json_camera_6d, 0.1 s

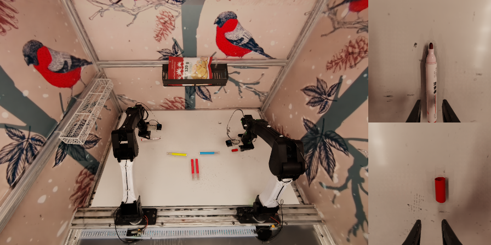R 359 161 933, 1 62 79, -9 -78 62, 27. L -243 94 1015, 18 63 75, 9 75 -65, 27. Camera 881, 0 -64 -77
{"right": {"position": [0.359, 0.161, 0.933], "rotation": [-0.996, 0.072, -0.048, -0.086, -0.782, 0.617], "gripper": 0.027}, "left": {"position": [-0.243, 0.094, 1.015], "rotation": [0.980, -0.184, -0.077, 0.091, 0.753, -0.652], "gripper": 0.027}}

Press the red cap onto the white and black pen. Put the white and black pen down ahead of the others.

{"right": {"position": [0.350, 0.162, 0.941], "rotation": [-0.990, 0.115, -0.077, -0.137, -0.760, 0.635], "gripper": 0.027}, "left": {"position": [-0.243, 0.094, 1.015], "rotation": [0.980, -0.184, -0.077, 0.090, 0.752, -0.653], "gripper": 0.027}}
